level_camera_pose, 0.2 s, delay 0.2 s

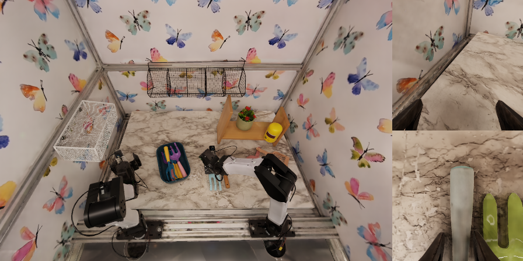R 97 880 421, -2 88 47, 100 -2 9, 36. L -381 801 430, -44 30 85, 88 -2 47, 93. Camera 902, 0 79 62, 100 0 0
R524720355498588547600498509036 L405700357456530585588498547093

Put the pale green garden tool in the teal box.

R524721356497588547600499508036
